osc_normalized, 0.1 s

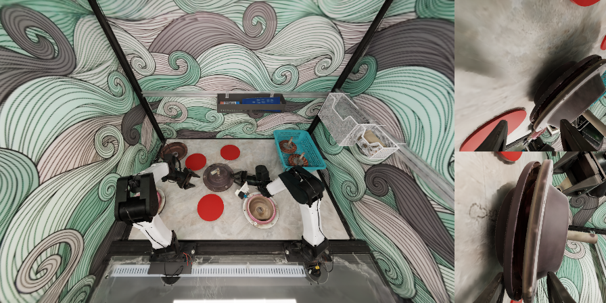R 363 23 53, 27 93 -25, 5 24 97, 41. L 335 244 71, 17 -65 -74, 66 -48 57, 57. Camera -55 60 795, 65 0 -76, 0 -100 0

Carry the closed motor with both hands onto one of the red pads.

[0.002, -0.002, -0.001, 0.000, 0.000, 0.000, 0.10, -0.015, 0.005, -0.011, -0.061, -0.074, -0.032, -0.28]
